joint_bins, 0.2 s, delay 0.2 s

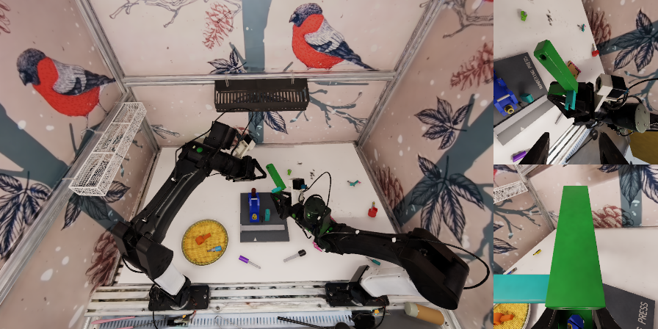R joints 43 76 26 40 6 22, 302 -44 194, 78 60 -19, 51 -78 -35, 25. L joints -29 93 102 -63 37 -22, 294 28 324, 12 -75 -65, -37 -64 67, 46. Camera -119 63 883, 64 0 -77, -2 -100 -1

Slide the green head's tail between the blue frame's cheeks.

136 135 128 146 137 129 0 128 128 128 129 128 128 133
